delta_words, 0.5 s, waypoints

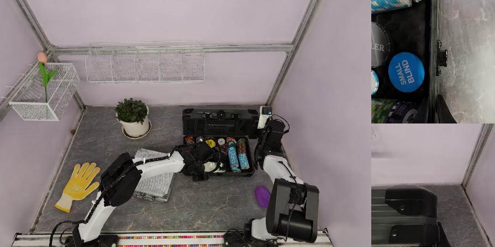R 312 679 567, 3 28 96, 100 0 -3, 7. L 87 860 404, 40 90 18, 1 19 -98, 11. Camera 895, -1 77 63, 100 1 0

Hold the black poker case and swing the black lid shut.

R left 3 down 32 near 71 tipnear 2 ccw 1 open 17 L left 19 up 24 near 10 tipaway 1 ccw 1 tipleft 1 open 15
